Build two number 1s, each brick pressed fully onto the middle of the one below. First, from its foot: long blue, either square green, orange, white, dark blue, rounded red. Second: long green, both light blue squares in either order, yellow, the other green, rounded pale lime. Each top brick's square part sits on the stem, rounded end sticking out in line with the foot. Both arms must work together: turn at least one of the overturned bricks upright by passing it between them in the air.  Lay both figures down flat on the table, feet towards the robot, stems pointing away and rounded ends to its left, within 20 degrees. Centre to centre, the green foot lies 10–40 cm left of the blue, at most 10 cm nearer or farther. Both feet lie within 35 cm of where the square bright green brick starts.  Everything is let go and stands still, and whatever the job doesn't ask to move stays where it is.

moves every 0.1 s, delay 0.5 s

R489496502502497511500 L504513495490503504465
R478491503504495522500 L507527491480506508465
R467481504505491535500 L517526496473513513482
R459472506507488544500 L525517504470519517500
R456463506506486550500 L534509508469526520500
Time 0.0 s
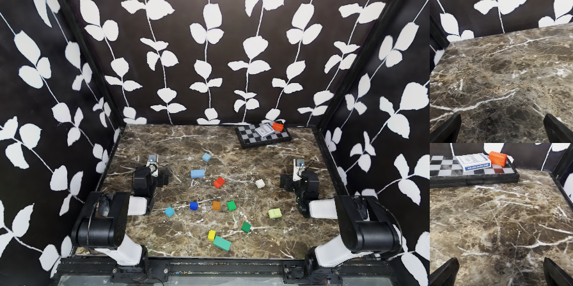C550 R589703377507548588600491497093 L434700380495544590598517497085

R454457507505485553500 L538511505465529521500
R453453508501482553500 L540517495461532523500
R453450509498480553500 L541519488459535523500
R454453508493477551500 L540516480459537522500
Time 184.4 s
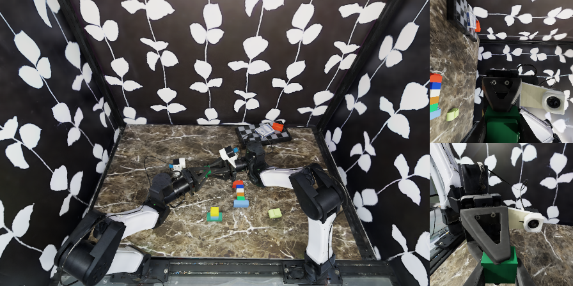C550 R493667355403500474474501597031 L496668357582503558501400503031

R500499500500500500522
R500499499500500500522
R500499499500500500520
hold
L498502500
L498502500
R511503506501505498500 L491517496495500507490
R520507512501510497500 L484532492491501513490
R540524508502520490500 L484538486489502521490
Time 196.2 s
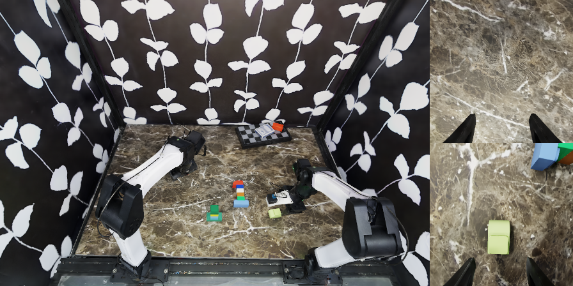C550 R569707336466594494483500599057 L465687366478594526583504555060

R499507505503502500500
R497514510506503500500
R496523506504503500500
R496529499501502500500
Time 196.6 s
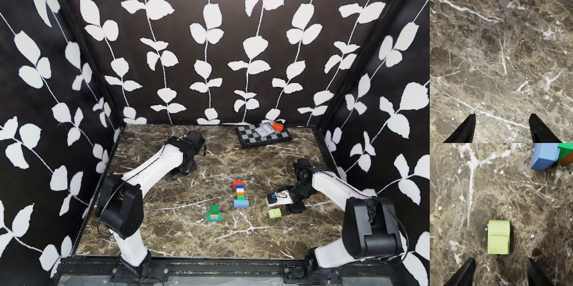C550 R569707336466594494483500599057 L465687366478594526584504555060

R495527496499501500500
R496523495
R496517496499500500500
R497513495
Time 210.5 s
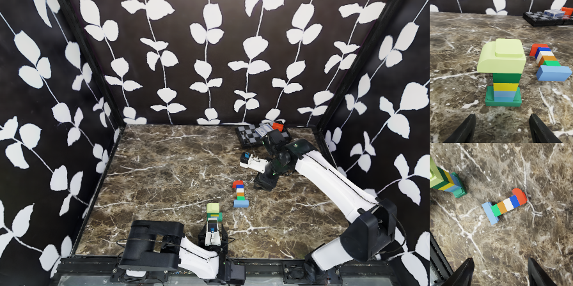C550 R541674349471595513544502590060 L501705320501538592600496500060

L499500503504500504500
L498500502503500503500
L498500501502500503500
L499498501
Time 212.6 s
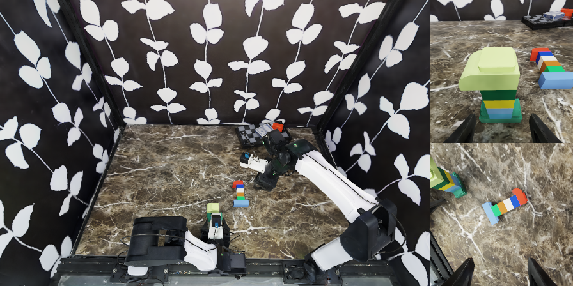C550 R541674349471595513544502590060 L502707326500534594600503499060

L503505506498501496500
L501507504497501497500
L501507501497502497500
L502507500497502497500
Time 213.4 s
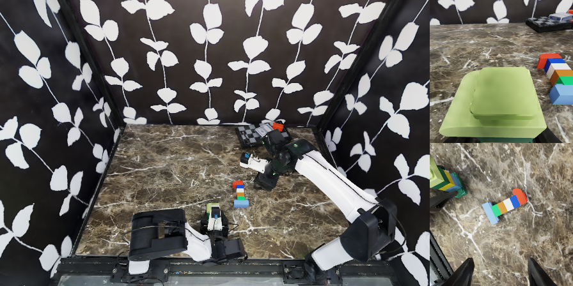C550 R541674349471595513544502590060 L500708333498533594600505501060

L503505498498501497460
L503503499499501497460
L502502499499500498460
L500502499499500499470
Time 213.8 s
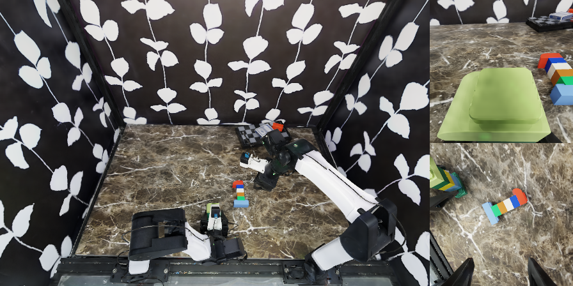C550 R541674349471595513544502590060 L500709333498533594600504500060

L500502499499500500471
L500502499499500500471
hold
hold
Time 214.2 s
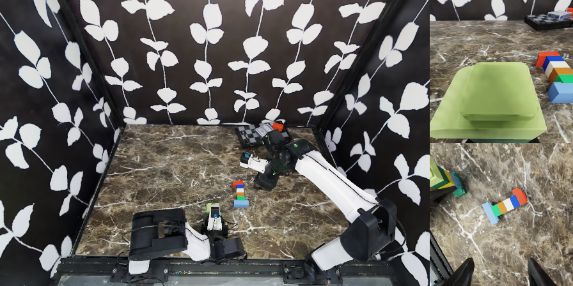C550 R541674349471595513544502590060 L501709333500534594600502499031

hold
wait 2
L499500497496502501490
L497498495492504502490
L492498495479506503490
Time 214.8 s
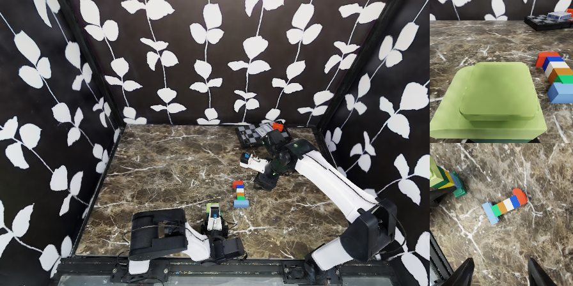C550 R541674349471595513544502590060 L501709333500534594600501500031

L487499496467507504490
L482499501460506504490
L480498503457506505490
L482496504457506505490
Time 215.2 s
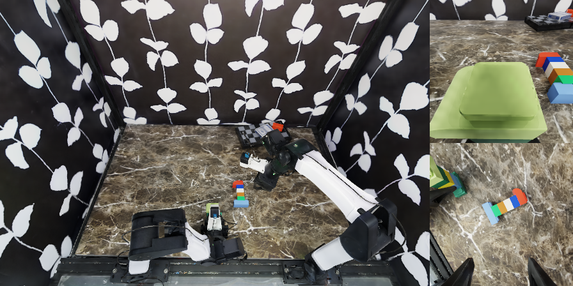C550 R541674349471595513544502590060 L501709333501538592600501498031

L483494503457507504490
L483493503457508503490
L482492502457508502490
L482493502457508502490
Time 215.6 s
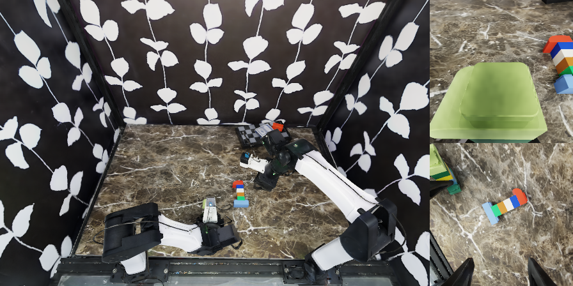C550 R541674349471595513544502590060 L495709335501571571600500499031

L481496501457509502490
L480497502457508502490
L480495503459507501490
L482496507462506501490
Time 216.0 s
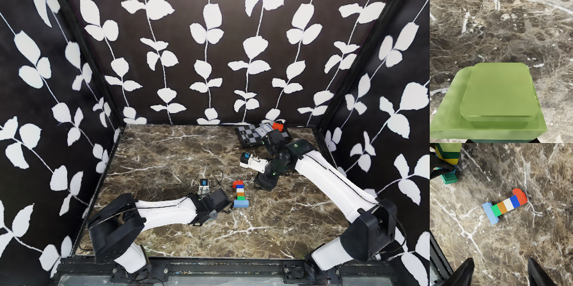C550 R541674349471595513544502590060 L489708340500592539600499501031

L483497508465506500490
L489507514476505499490
L493515519486504498490
L495515507492504499490
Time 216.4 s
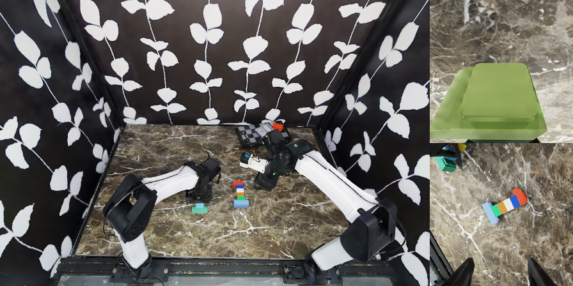C550 R541674349471595513544502590060 L484709346500600496600501503031

L495512499495505500490
L496503496498505500490
L496499497499504500490
L496498498500504500490
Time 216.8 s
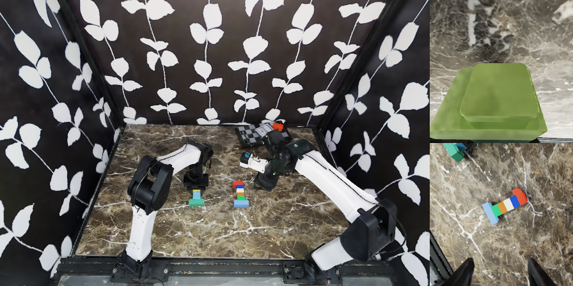C550 R541674349471595513544502590060 L481713354500595469600501505031

L496498498500504500490
L495498498500504500490
L495498498500504500490
L496498498500503500490
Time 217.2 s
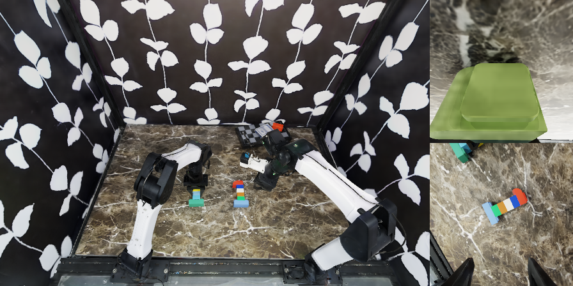C550 R541674349471595513544502590060 L481717354500594466600501504031

L497497500
L497497501
L497497501
L498497501
L499497500
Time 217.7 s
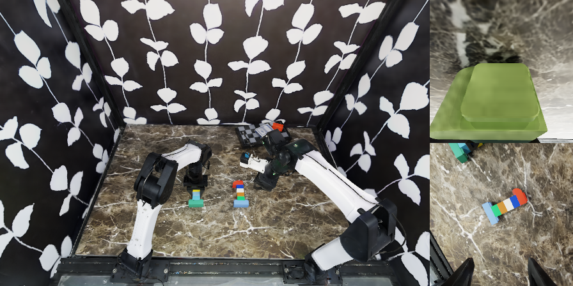C550 R541674349471595513544502590060 L481717353500594465600501501031

L499497500
L500497500
L500497500
L500497500
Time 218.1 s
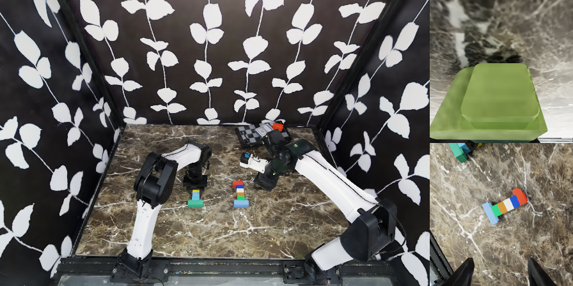C550 R541674349471595513544502590060 L480717353500594465600500501031

L500497501
hold
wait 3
L500505500
L500510500
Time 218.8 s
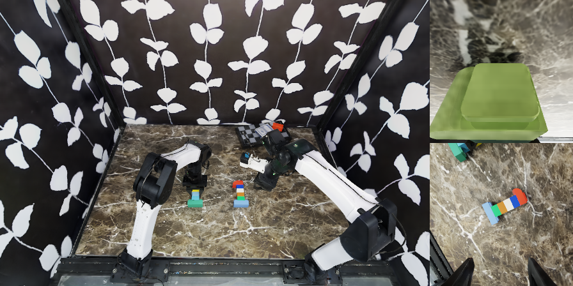C550 R541674349471595513544502590060 L480716353500594465600500501031

L500510500
L501509502
L502507504
L502507504
L502506503500500500531
L501505501500500500531
L500505500499500500526
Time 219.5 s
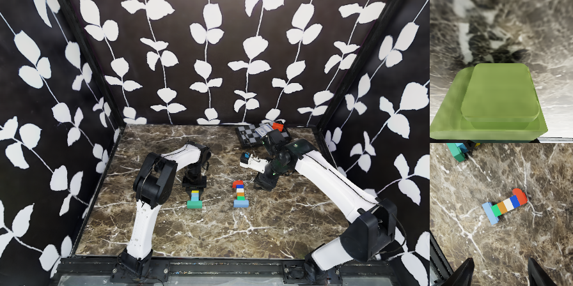C550 R541674349471595513544502590060 L480717352499593464600501500031

L500504500
L500504499
L500504499
L500503499
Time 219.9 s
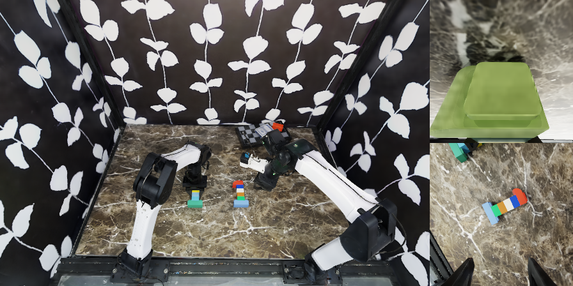C550 R541674349471595513544502590060 L480718353500594466600500501059

L497491493496500502500
L493480487493500503500
L494463488494500503500
L497448493496500502500
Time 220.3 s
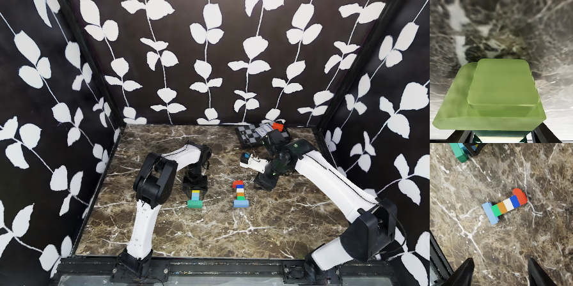C550 R541674349471595513544502590060 L480718353500594465600500501060

L500442500500500500500
L502442503503500498500
L501451501504500498500
L501461500504500498500
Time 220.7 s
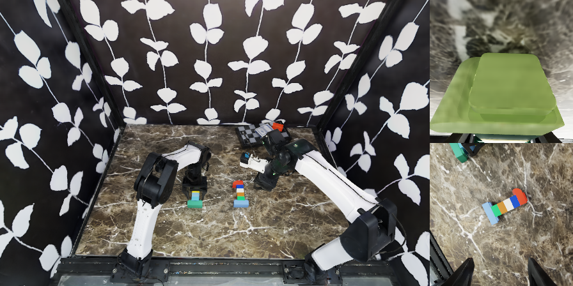C550 R541674349471595513544502590060 L479715351498592461600503500060

L500473498
L500480497
L500482497
L500482498
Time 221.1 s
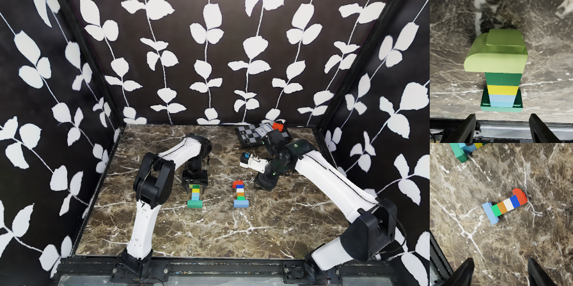C550 R541674349471595513544502590060 L480704354499593463600501500060

L500483498
L501483499
L501484499
L501489500
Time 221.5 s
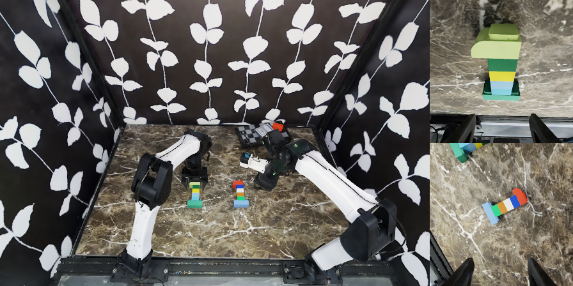C550 R541674349471595513544502590060 L480702354499593463600502500060

L501495499
hold
L501502500
L500503501
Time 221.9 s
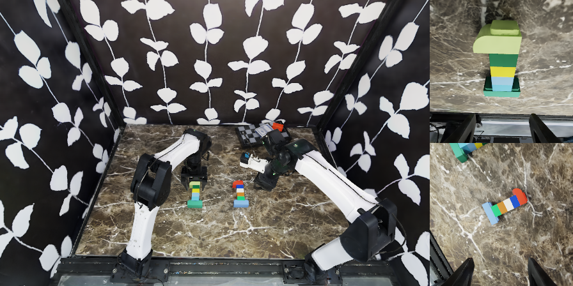C550 R541674349471595513544502590060 L480699354500593464600501501060

L500503501
L500502501
L501502500
L501502500
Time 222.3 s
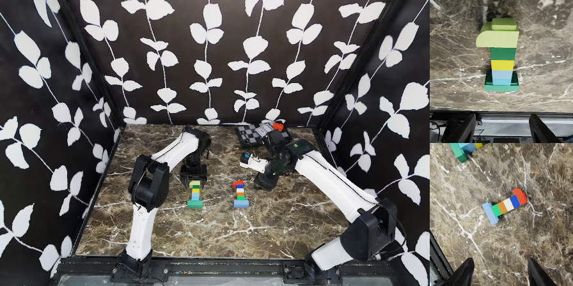C550 R541674349471595513544502590060 L480697354500594465600500501060

L500502501
L500502501
L500502501
L501502500
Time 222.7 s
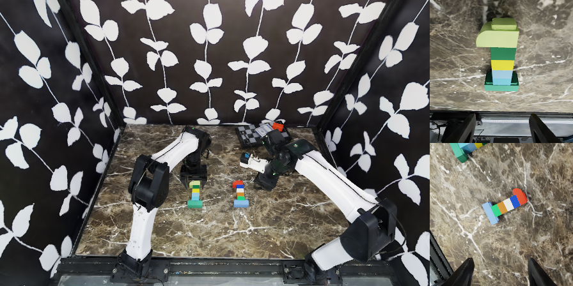C550 R541674349471595513544502590060 L480697354500594465600500501060

L500502500
L500502500
L500502501
L500502500
